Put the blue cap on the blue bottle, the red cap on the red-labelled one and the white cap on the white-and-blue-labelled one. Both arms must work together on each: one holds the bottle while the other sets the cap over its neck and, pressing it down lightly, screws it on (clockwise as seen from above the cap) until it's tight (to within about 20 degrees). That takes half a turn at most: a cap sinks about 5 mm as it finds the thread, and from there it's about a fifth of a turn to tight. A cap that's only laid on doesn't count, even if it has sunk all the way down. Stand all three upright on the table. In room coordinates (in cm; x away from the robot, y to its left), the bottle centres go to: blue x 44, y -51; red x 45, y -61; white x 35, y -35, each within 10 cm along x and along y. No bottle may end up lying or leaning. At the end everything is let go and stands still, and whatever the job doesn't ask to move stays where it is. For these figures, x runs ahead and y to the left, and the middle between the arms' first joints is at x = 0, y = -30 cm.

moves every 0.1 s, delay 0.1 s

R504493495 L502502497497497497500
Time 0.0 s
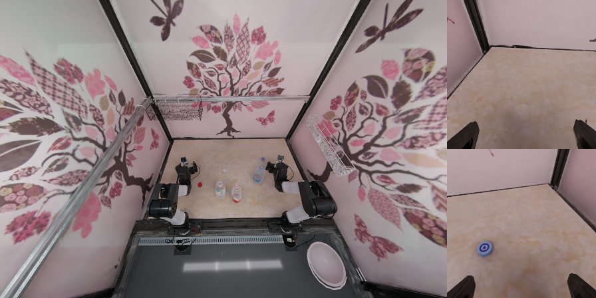C550 R597702385523539589597500475093 L430699383480529593598502521093

R508487490499500501500 L504504494494495494500
R512477482499500503500 L506505490491491489495
R515472476499500503500 L506504488490487486495
R511476470496500504500 L505505487488484485494
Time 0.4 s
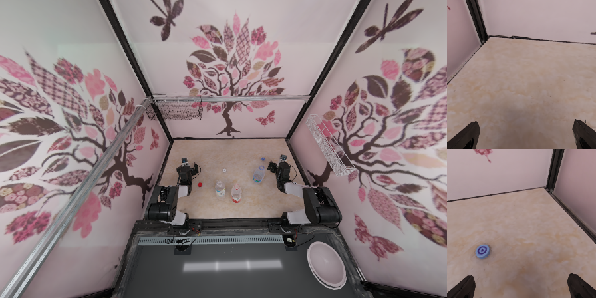C550 R600696382524537590596502473093 L432701381479537591597498524090

R507484465494499504500 L504509485486483484500
R500490462492499503500 L503512482484482484495
R497492460492499503500 L503513480483481484500
R491496459491499502500 L504512479483480484494
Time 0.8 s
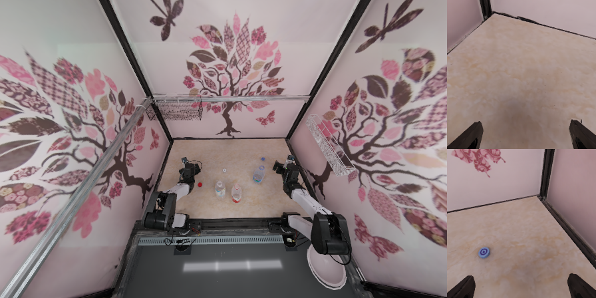C550 R603684372524536590596504473093 L436702377475551582592487536084

R488498459491499502500 L504511477483480484500
R483499459492499501500 L504511476483480484494
R483498459493501500500 L504511474482480485500
R483496460494502499500 L505510474482479485494
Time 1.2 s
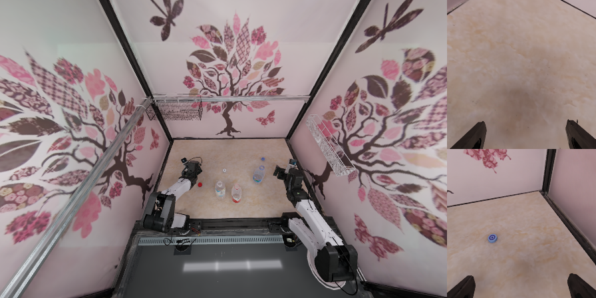C550 R597680360520539590597505477093 L440705373473567569583479552077

R485495461495503499500 L506511474481480485500
R485493463496503498500 L507514473480480485494
R485494464497503498500 L509514471480481485500
R484498466497502498500 L512513471480481485495
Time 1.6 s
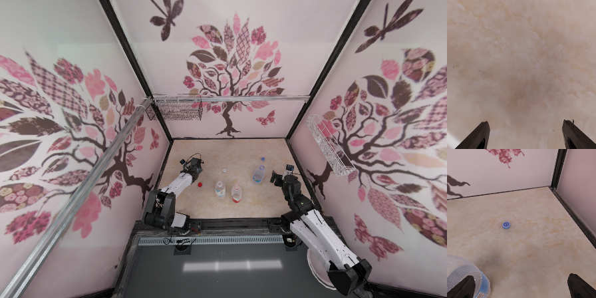C550 R587678349514541590599504483093 L442706368474581553568477569070

R484499468499503498500 L513511471480482485500
R484501473501503498500 L513510472480482485494
R483502477503503498500 L513510471480482485500
R484505480504502498500 L514509471480482485494
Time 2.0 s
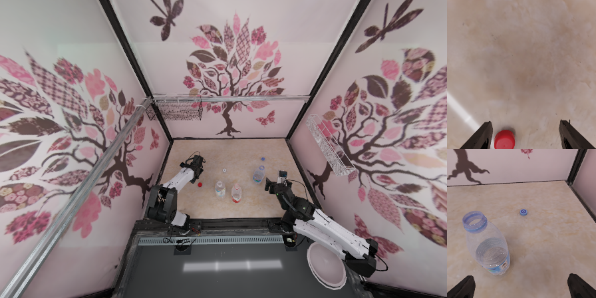C550 R575679339505544590600501494093 L446709362480592535553480583064

R482504482507500499500 L514509471480481485500
R481503482509497502500 L514507471479481485495
R480503481511495503500 L514507471479481485500
R481508479511492503500 L512505473481483487500
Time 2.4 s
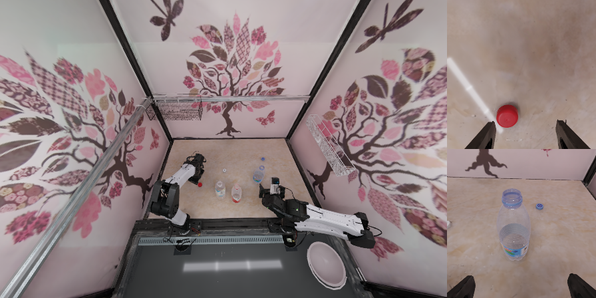C550 R565683332495542591600500505093 L451711357490598517537487592058

R482511478512489503500 L510504475482485489500
R483511478513486504500 L507501481487489493500
R482510478513485506500 L503499486490493496500
R479507478513484508500 L500499489493495498500
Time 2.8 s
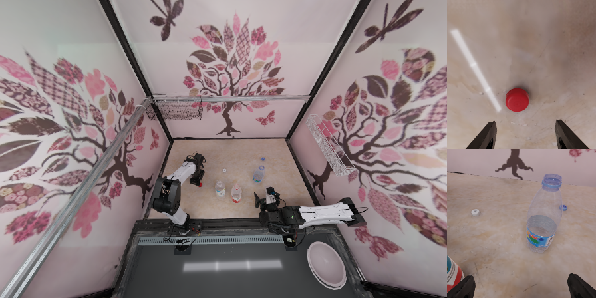C550 R556689323477535591597499525093 L454712353500600505525495597057

R477505477513485509500 L499499491494497500500
R475503478512487508500 L498499492495497500500
R473502479511489507500 L498499493495498501500
R473500483509492506500 L498499494496498501500
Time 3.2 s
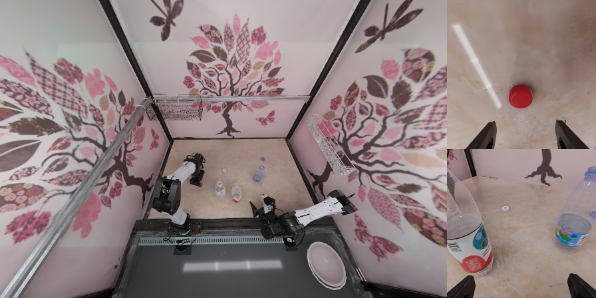C550 R548694315457526587590501544093 L455712352501600502522498597057

R473499485507494506500 L498499496497499501500
R473496488506497506500 L498500497
R475495490505499505500
R482494493504500505500
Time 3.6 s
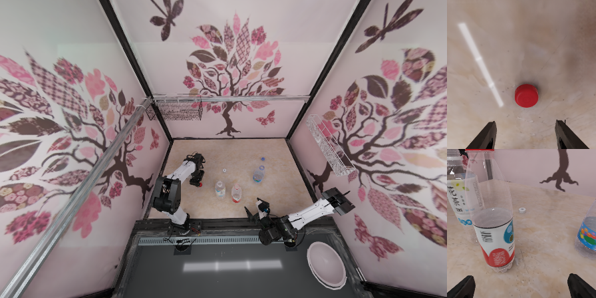C550 R539697310450521584586499552093 L454712350500600499521501598057

R486493495503500505500
R487491497503501506500
R489494498503501504500
R491495499503502503500
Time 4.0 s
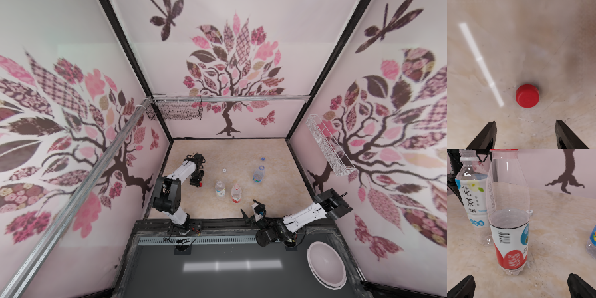C550 R534697308448519583585499553093 L454712350500600499521501598057

R495494500502502503500
R495495500503502502500
R494495500503502502500
R492496500503502501500
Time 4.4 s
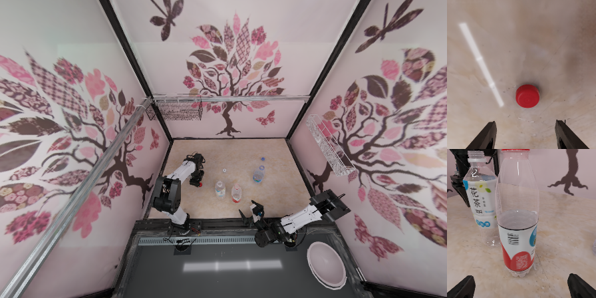C550 R531698307447518583584499554093 L454712350500600499521501598057

R494495501502502502500
R497493502502503503500
R499493502501503503500
R500494503501503502500
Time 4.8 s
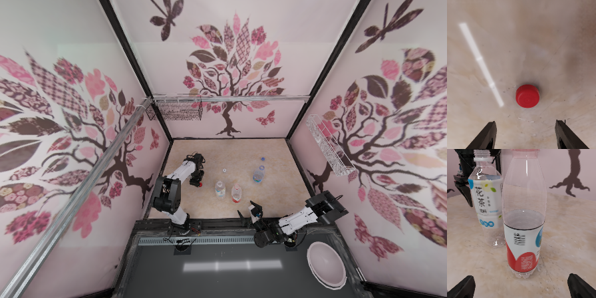C550 R529698306446517583584498555093 L454712350500600499521501598057

R500494503501503501500
R500494503502503501500
R501495502502503501500
R502497502
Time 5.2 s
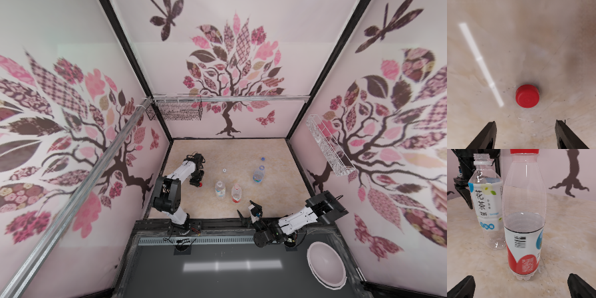C550 R529697306447516583584499554093 L454712350500600499521501598057

R501499501
hold
hold
hold
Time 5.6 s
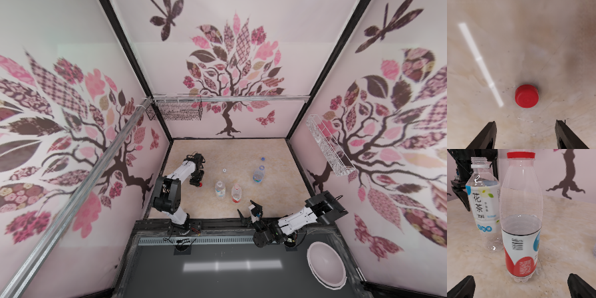C550 R530696307449514585585498552093 L454712350500600499521501598057

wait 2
R498500502 L501507500
R497501504 L501513501
R495502506500501501500 L501521501
R493504507 L501527498
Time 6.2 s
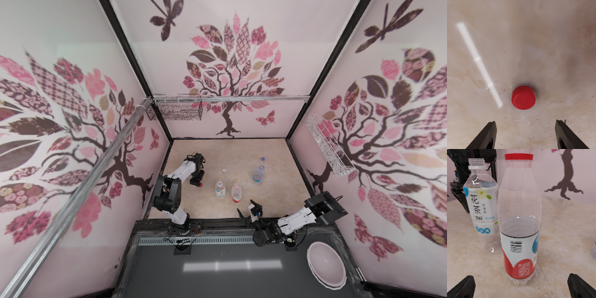C550 R529696308450514586586499550093 L455714351501600500521500598057

R492506508500500500500 L501526497
R491505509 L501522499
R490505509499499501500 L501516500
R489505510 L501512499
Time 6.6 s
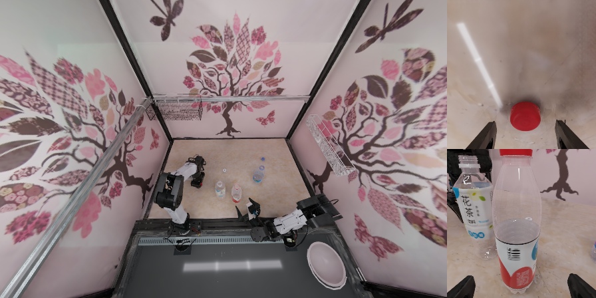C550 R527697311454513588589497546093 L454721351500600499521501598057

R488506511499499502500 L501508498
R487505512500499502500 L501506496
R484504514500499503500 L501505495
R482502514500498504500 L500505494
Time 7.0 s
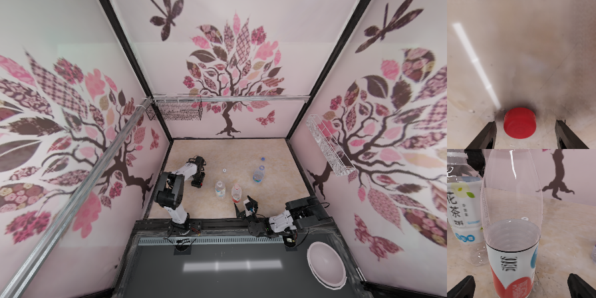C550 R526700317459513590590495542093 L455722352501600501521499598057

R484498509499497505500 L500505494
R485497507500497505500 L500504493
R487497507500497504500 L500503494
R488501508500497502500 L500502497
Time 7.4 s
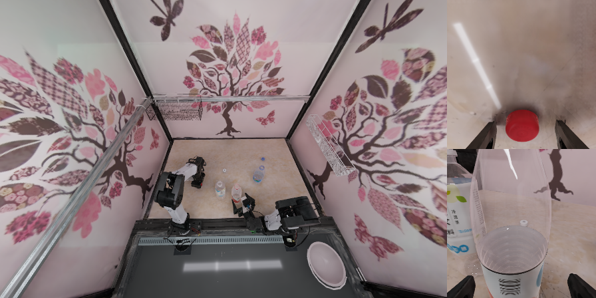C550 R522701321461511591592497540093 L454723351501600500521500598057

R489501507500497502500
R490500503500496502500
R490500503500496502500
R492500504500497502500
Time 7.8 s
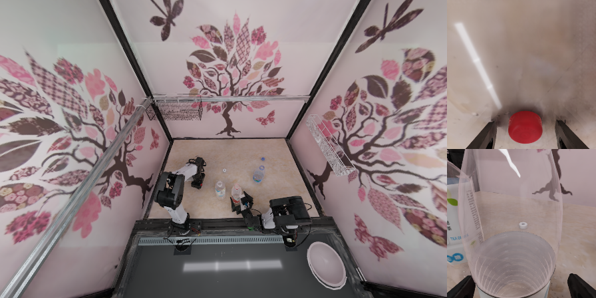C550 R521702324462510592592497538093 L454723351500600499521501598057

R492501505500497501500
R492501504500497501500
R493501501499496501500
R494501499499496501500
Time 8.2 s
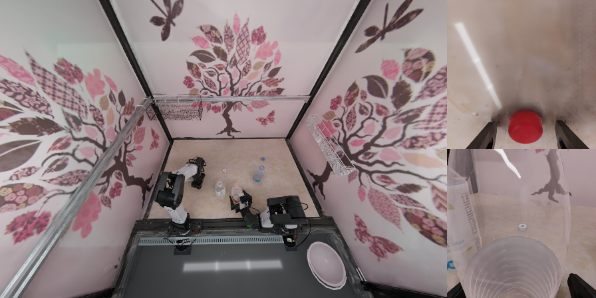C550 R520702326464509593593498537093 L455723351500600499521501598057

R495501498499496500500
R495501498499496500500
R495501498499496500500
R496501498499496500500
R497501498500497500500
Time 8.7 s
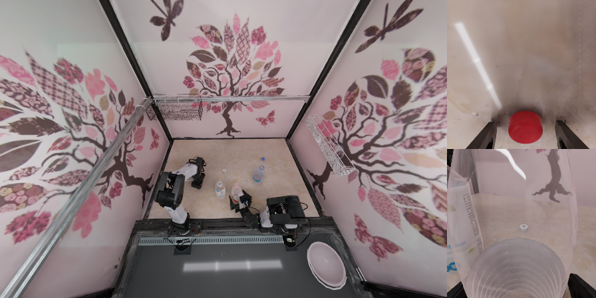C550 R519702326463509592593499538093 L455723351500600499521501598057

R498501499
hold
hold
hold
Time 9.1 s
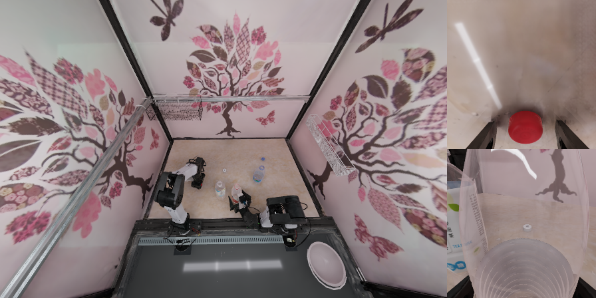C550 R518702326460510591592499540093 L455723351500600499521501598057

R502501500
R502501500
R502501500
hold
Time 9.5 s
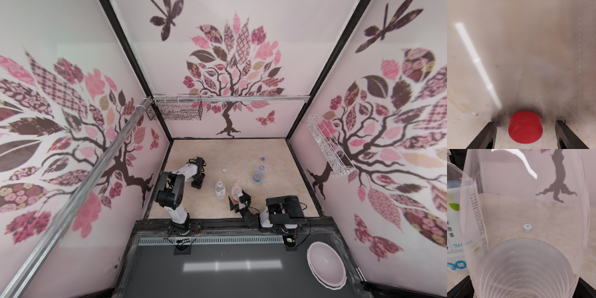C550 R518702326460509591592499540093 L455723351500600499521501598057

hold
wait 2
R501500500500500500492 L500500500500500500492
R501500500500500500492 L500500500500500500492
R500500500500500500484 L500500500500500500484
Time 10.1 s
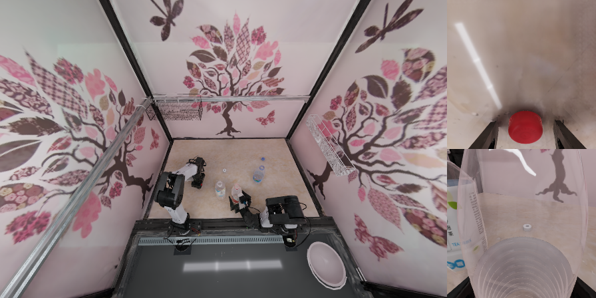C550 R518702326460510591592499540088 L455723351500600499521501598052

R500499500500500500484 L500500500500500500484
R500499500500500500484 L500500500500500500484
R500499500500500500484 L500500500500500500484
R500499500500500500484 L500500500500500500484
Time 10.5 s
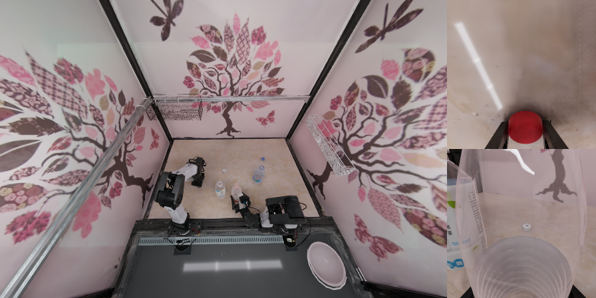C550 R518702326460510591592499540065 L455723351500600499521501598032

R500499500500500500484 L500500500500500500484
R500499500500500500484 L500500500500500500492
R500499500500500500484 L500500500500500500492
R500500500500500500492 L500500500500500500492
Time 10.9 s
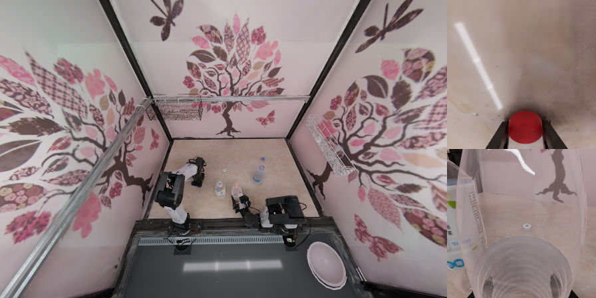C550 R518702326460510591592499540059 L455723351500600499521501598031

R500500500500500500492
R500494500500500500492 L500491500
R500489500 L501483500
R501481500 L505471501501500497490
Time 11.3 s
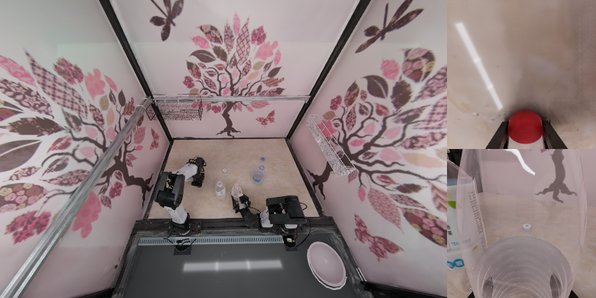C550 R518701326460510591592498540059 L454723351500600498521501598031

R502478500 L510461504502500495490
R508478503501499496490 L519455505504501491490
R514480505503498492490 L527454503503501487490
R517486514504497486490 L531457500502501485490
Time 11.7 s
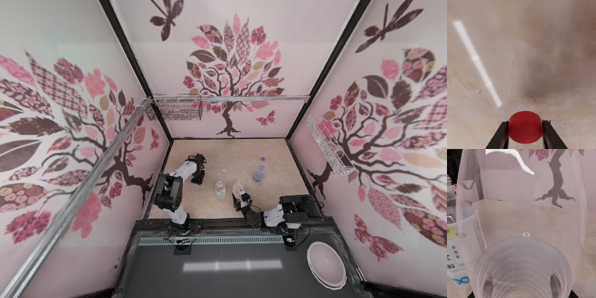C550 R520693326460508591592501540059 L457714353503600501522498598031

R516491519505496482490 L533458500502501483490
R506497527505495479490 L534458500502501482490
R497502531505493477490 L535456501503501482490
R490506534504492477490 L536455502503501482490
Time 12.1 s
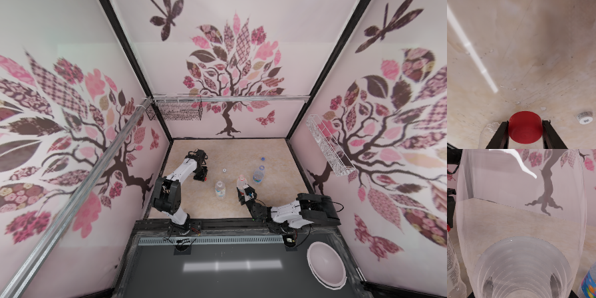C550 R527688335464509593592487537059 L465704354516599503523493597031

R484504534504491479490 L536455502503502481490
R478503534504491480490 L536454501503502481490
R477504534504491480490 L535454501503502481490
R479506534504492480490 L536453501504502481490
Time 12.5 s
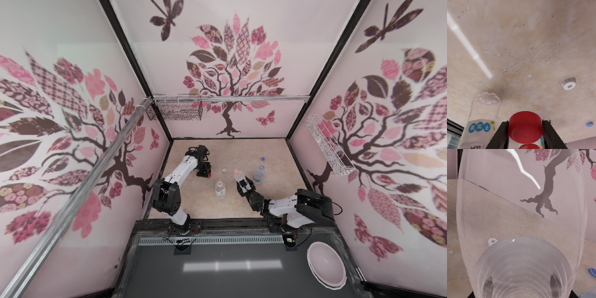C550 R527690348465514593586466538059 L475693356530595505523488596031

R481507534504493481490 L536452501504501480490
R487513531503495481490 L536451501504501480490
R491516528503496482490 L534452501504502481490
R493512518503497487490 L526460500503502484490
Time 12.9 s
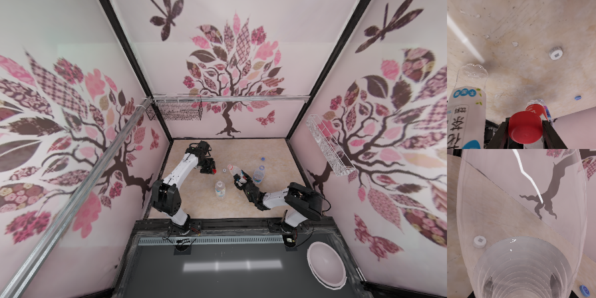C550 R525694359467519592576448538059 L484683357543590507522481596031

R495508513503497491490 L523465499503502486490
R495503510503498495490 L521469499502501487490
R496500510504499498490 L521469500502501487490
R496499510504499499490 L520470501503501488490
